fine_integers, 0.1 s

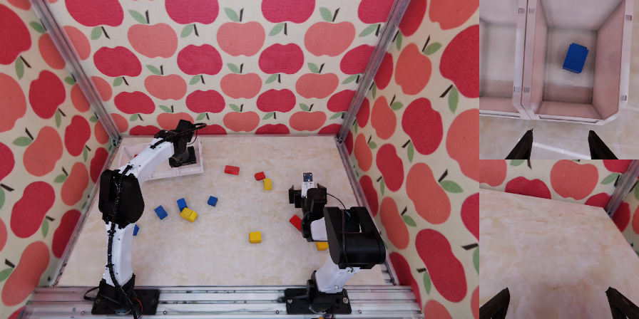R 387 -326 70, 93 -12 -36, -6 -98 18, 94. L 498 173 105, 40 11 -91, 23 -97 -2, 57. Camera -132 -66 873, 64 1 -77, 0 -100 -1
38705,-32567,7048,24489,723,16603,9400,49820,17343,10531,-29865,-3371,-6486,5693

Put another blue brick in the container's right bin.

38704,-32566,7045,24492,719,16602,9400,47445,17159,12264,-29683,-4204,-7059,5756
